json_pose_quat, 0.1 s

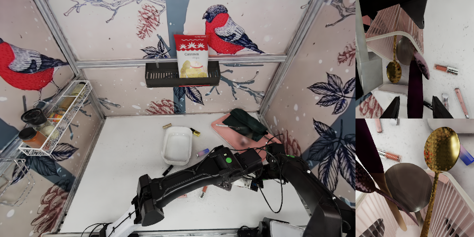R 223 -246 112, 22 60 -77, 97 -22 11, 68. L 198 -146 193, 37 -13 -92, -83 39 -40, 39. Camera -79 30 817, 70 0 -72, -2 -100 -2
{"right": {"position": [0.223, -0.246, 0.112], "rotation": [0.168, -0.723, -0.602, -0.293], "gripper": 0.068}, "left": {"position": [0.198, -0.146, 0.193], "rotation": [0.123, -0.527, 0.825, -0.161], "gripper": 0.039}}

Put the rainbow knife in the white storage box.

{"right": {"gripper": 0.050}, "left": {"position": [0.197, -0.146, 0.193], "rotation": [0.123, -0.528, 0.825, -0.158], "gripper": 0.038}}
